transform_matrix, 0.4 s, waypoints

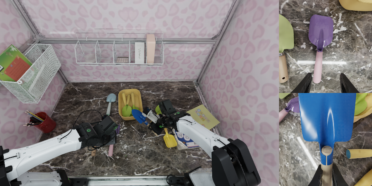R 274 -126 105, 20 51 -84, 81 -57 -15, 17. L 209 98 102, 30 -13 -94, 7 -98 16, 48. Camera -45 -59 803, 64 -1 -77, -1 -100 0
right matrix: 0.555 0.807 0.202 0.274 0.643 -0.571 0.510 -0.126 0.527 -0.153 -0.836 0.105; gripper: 0.017
left matrix: 0.950 0.067 0.305 0.209 0.112 -0.985 -0.131 0.098 0.292 0.159 -0.943 0.102; gripper: 0.048

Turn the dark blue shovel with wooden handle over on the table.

right matrix: 0.822 0.431 0.373 0.295 0.007 -0.661 0.750 -0.106 0.570 -0.614 -0.546 0.150; gripper: 0.000
left matrix: 0.922 0.184 0.342 0.228 0.379 -0.611 -0.695 0.038 0.081 0.770 -0.633 0.152; gripper: 0.058
